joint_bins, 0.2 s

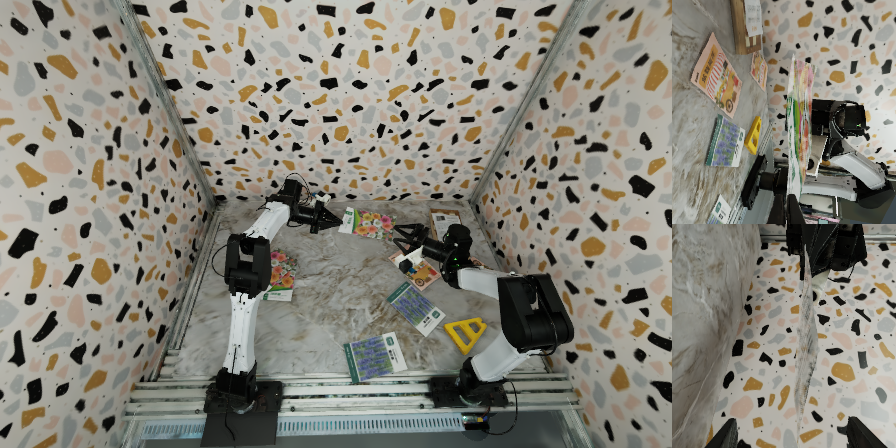R joints 5 95 43 40 -49 -100, 409 -144 203, 58 80 -13, 6 12 99, 61. L joints -12 135 118 -47 77 -28, 464 40 202, -11 -97 -20, 0 -20 98, 2. Camera -132 77 902, 64 -3 -76, -3 -100 2

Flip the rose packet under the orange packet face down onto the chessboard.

134 136 135 129 133 129 100 128 128 128 129 128 128 0
